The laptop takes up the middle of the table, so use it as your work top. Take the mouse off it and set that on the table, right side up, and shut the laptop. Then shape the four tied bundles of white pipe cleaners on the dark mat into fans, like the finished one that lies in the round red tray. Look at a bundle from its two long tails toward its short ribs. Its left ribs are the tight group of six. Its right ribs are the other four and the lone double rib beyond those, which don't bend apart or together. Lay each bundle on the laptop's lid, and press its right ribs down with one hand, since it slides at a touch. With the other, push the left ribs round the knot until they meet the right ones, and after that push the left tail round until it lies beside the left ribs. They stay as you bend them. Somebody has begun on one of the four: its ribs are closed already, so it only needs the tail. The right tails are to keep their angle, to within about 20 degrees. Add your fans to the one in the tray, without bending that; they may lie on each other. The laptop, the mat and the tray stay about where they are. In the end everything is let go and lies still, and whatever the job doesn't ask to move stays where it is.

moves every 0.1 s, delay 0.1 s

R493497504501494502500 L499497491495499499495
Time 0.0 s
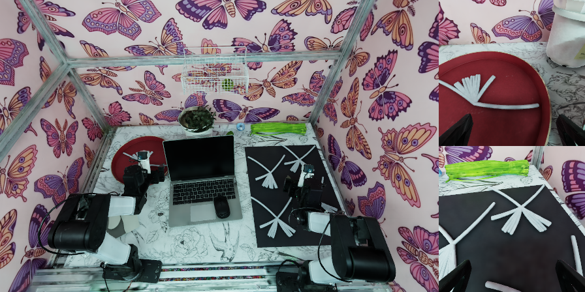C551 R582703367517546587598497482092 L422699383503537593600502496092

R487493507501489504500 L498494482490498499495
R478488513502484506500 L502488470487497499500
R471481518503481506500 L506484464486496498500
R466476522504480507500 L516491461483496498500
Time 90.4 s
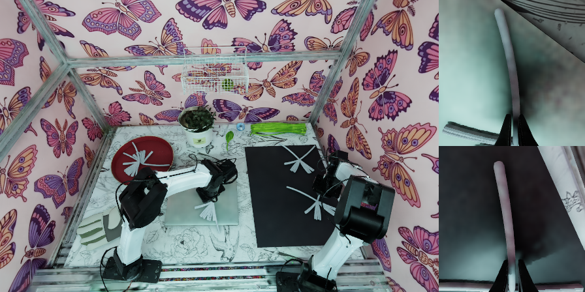C551 R606719355505599509586500450008 L485717351486597519583501555006

R496506493497500501495 L501509499
R496506493497500501500 L502509499
R496506493497500501500 L502509499
R496506493497500502500 L502509499498500499506
R496493493497499502506 L501496499
R495481493497499502500 L501484499
R496463493 L502467498
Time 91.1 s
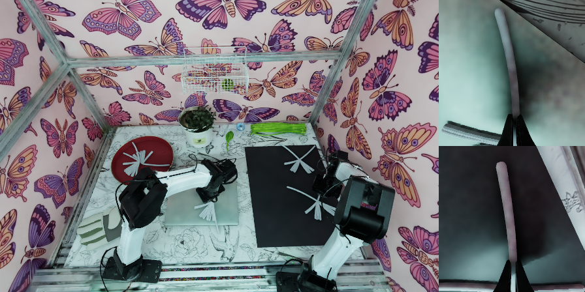C551 R606719355505600509586500450004 L485717351486597519583501555004

R497446496 L503450499
R499450501 L501454499
R499461501503500499500 L496466497
R497477497 L492477493
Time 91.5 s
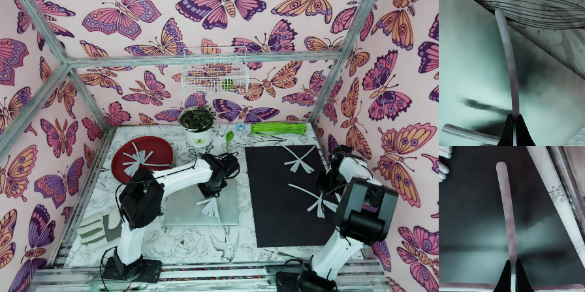C551 R606710355504600506586500450004 L487710353488597519583500555004

R497485497 L494479494
R498485499 L496479496
R499485501 L497479497
R500485503503499499500 L499480499
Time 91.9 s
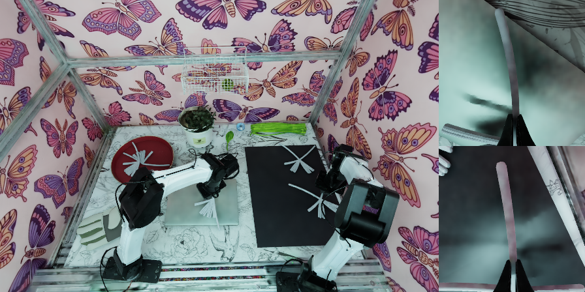C551 R605709353503600504586500449004 L485709351485598516583503555004

R501487504503499499500 L501483501502500498500
R501492503 L501490501
R500498501
L499503500
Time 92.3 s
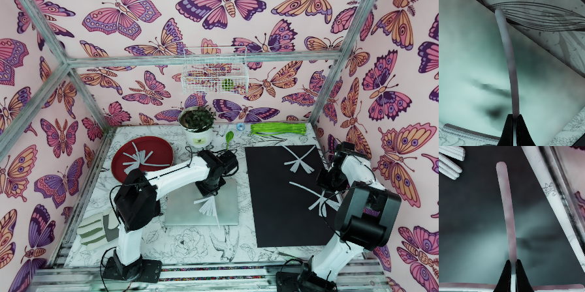C551 R605705354504600507586500449004 L486703351488598518583500555004

L500503500
L500503500
L500503500
L500503501
L500503501
L500503501
L500503501
L500503501
R485502500500501500500 L488503508500501500500
R471502500500503500500 L476502515500502500500
R459502499500505500500 L465502520500503501500
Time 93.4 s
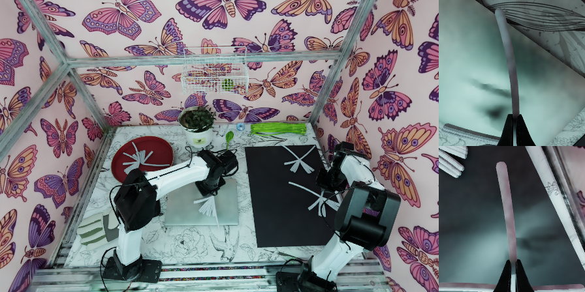C551 R603706354503600506587500451004 L485704352487598518584501555004

R458500499501507500500 L460497524501503500500
R460499499501510500500 L463492524502505498500
R462500499501511499500 L466491523503506498500
R462501499501512499500 L466492523502507498500
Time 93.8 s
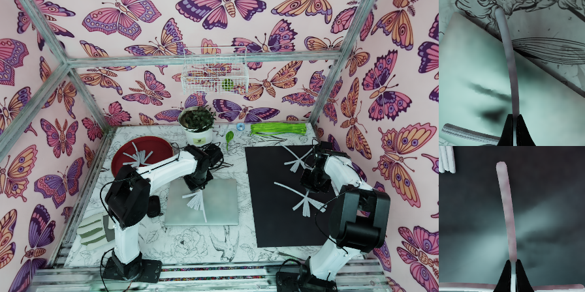C551 R587706354502600506587501451004 L471706359486598516584503555004

R462502498501512499500 L466494522502507498500
R464501498501512498500 L466495522501507498500
R464501499501512498500 L466494522501507498500
R464501499501512498500 L467494522502507498500
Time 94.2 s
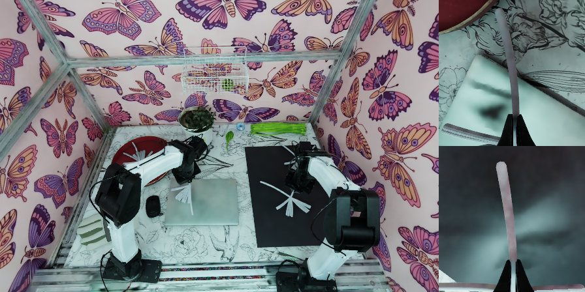C551 R572706353501600506585502447004 L459705367486598517585503552004

R465501498501513498500 L467494522502508498500
R465501499500513498500 L468493522502508498500
R465501499500513497500 L468493522502508498500
R465501501500512497500 L468493523502507498500
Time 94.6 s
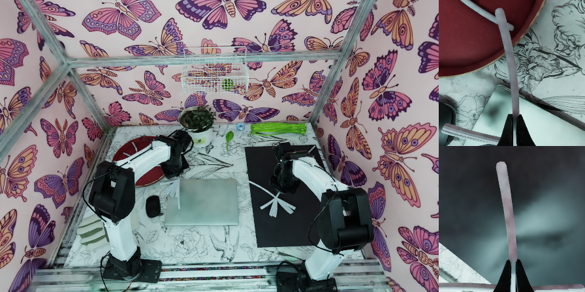C551 R558706353501600507582503443004 L447705373486598516587504549004

R465503502500512497500 L468492526502507498500
R465505501498512497500 L469492528503507498500
R466506500498513497500 L469495529502507498500
R465505501498512496500 L469501526500507498500
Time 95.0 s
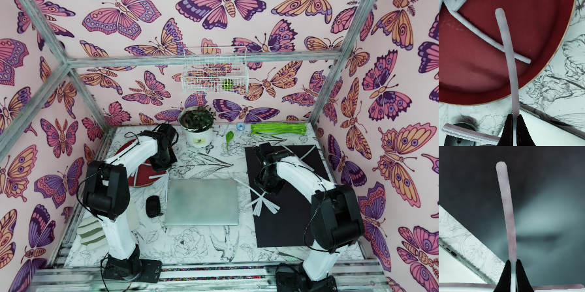C551 R543705353500600508579504439004 L435703380487597518589503546004

R465505500498512496500 L468503526500507498500
R465505500498512496500 L468502526500507499500
R466506500498512496500 L468500526500507499500
R467506499498512496500 L468500526500507499500
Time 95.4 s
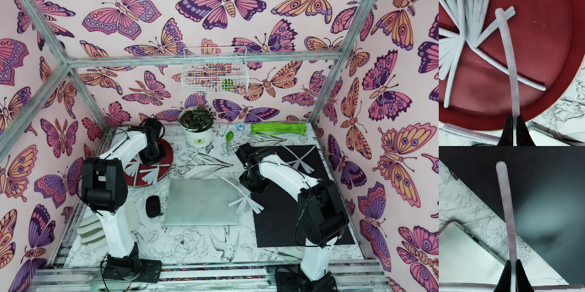C551 R528705353500600507575505434004 L423703387488598519590502544004

R467506500498512495500 L467501524500507499500
R467507499498512495500 L466502523499507498500
R467507499499511495500 L467502523499507498500
R468508498498511495500 L467502524499507498500
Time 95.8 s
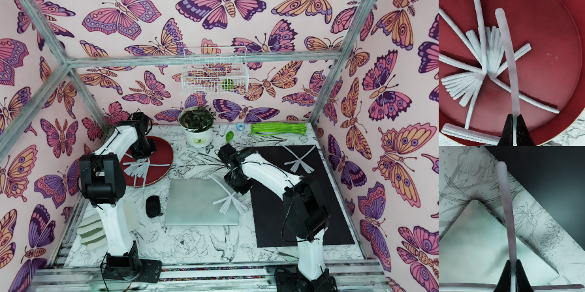C551 R513705353499600507571505430004 L411702395489597520592502540004

R468507499498511494500 L468503522499507499500
R471510500498511494500 L471506520499507498500
R476512499498510494500 L473508517499506498500
R488518497498509493500 L481515513499505498500
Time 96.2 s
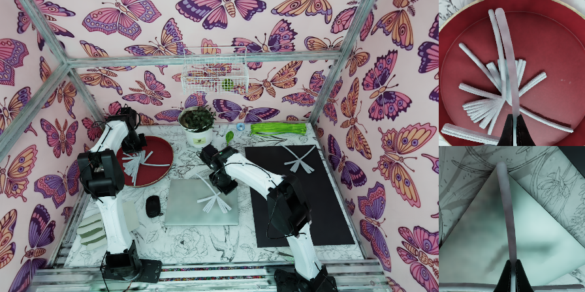C551 R499705353499600507567506426004 L399702403490597520593502537004

R495522498498508493500 L488520509499504498500
R503527500498506493500 L496526506499504498500
R506529502499505494500 L499530507501503498500
R507527503500504495500 L500528506
